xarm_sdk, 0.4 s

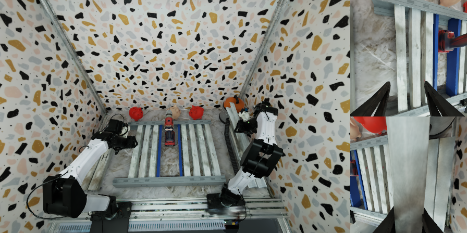R 317 -441 204, 31 20 -93, -10 -96 -24, 34. L 309 209 158, 36 -26 -89, -7 -96 26, 67. Camera -144 -22 891, 67 -5 -74, -9 -100 -1
right.set_servo_cartesian([316.6, -441.3, 203.9, -165.3, -16.1, -10.1])
right.set_gripper_position(312)
left.set_servo_cartesian([309.1, 208.7, 157.9, 164.0, -21.7, 1.9])
left.set_gripper_position(603)

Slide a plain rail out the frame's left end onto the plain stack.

right.set_servo_cartesian([260.5, -519.3, 174.0, -177.9, -15.3, -3.6])
right.set_gripper_position(0)
left.set_servo_cartesian([326.2, 206.4, 90.0, 176.8, -25.1, -1.9])
left.set_gripper_position(612)
